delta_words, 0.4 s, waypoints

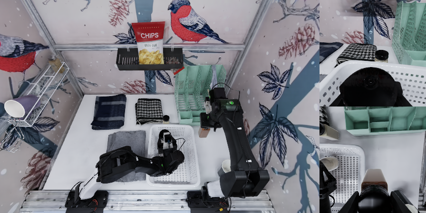R 236 646 414, -1 95 31, 100 1 1, 43. L 29 781 419, -15 7 99, 99 0 15, 54. Camera 896, 0 77 63, 100 0 0

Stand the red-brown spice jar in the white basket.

R right 0 close 6 L down 2 tipaway 0 open 21
